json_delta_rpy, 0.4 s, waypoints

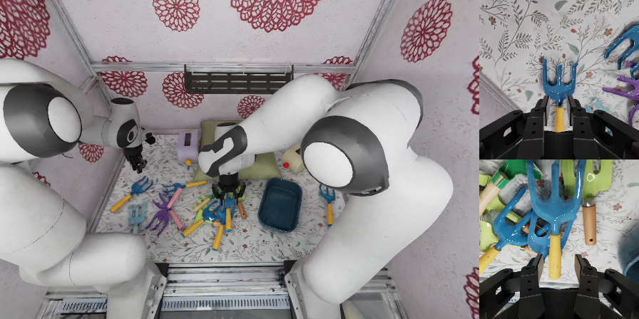R 266 -11 108, -40 -1 -92, 7 -100 -2, 40. L 426 401 129, -14 17 -97, -58 -81 -5, 23. Camera -129 -35 868, 63 -2 -78, -2 -100 1

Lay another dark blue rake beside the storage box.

{"right": {"position": {"x": 1.1, "y": 8.5, "z": -9.3}, "rotation": {"roll": -1.1, "pitch": 0.5, "yaw": -1.0}}, "left": {"position": {"x": 0.1, "y": 0.0, "z": 0.1}, "grip": 0.26}}
